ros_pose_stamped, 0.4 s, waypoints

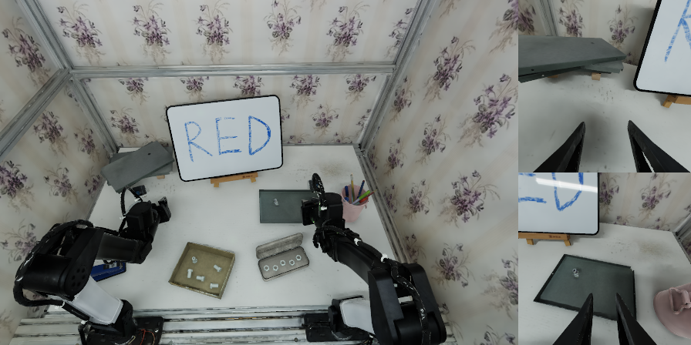R 356 -247 120, 87 16 -47, 19 -98 3, 26. L 391 280 83, 93 9 -36, 17 -97 17, 51. Camera -146 -66 863, 65 -2 -76, -2 -100 0
right_pose: {position: {x: 0.3564, y: -0.2470, z: 0.1203}, orientation: {x: -0.853, y: -0.090, z: -0.512, w: 0.039}}
right_gripper: {position: 0.0262}
left_pose: {position: {x: 0.3905, y: 0.2805, z: 0.0826}, orientation: {x: 0.817, y: 0.118, z: 0.564, w: 0.025}}
left_gripper: {position: 0.0514}

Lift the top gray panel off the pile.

right_pose: {position: {x: 0.3248, y: -0.1813, z: 0.1226}, orientation: {x: -0.890, y: -0.244, z: -0.381, w: 0.052}}
right_gripper: {position: 0.0256}
left_pose: {position: {x: 0.4016, y: 0.2951, z: 0.1021}, orientation: {x: 0.724, y: 0.286, z: 0.621, w: 0.093}}
left_gripper: {position: 0.0503}
